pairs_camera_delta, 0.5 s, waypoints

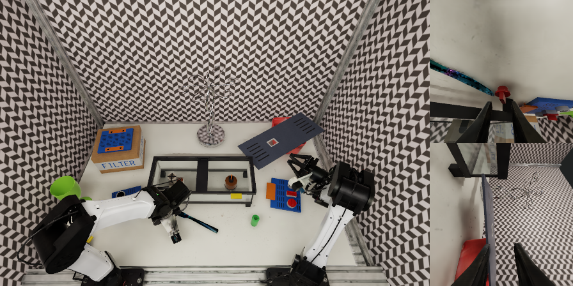R 315 68 929, -77 -50 40, -1 -62 -79, 39. L -190 269 879, -15 34 93, -88 38 -28, 29. Camera 889, -1 -63 -78

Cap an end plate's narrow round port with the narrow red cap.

R: position x=+0 y=+0 z=+0 rotation rx=+0.0 ry=+0.1 rz=+0.1 grip=+1 | L: position x=-3 y=+8 z=+7 rotation rx=-1.1 ry=+0.0 rz=-0.1 grip=-1
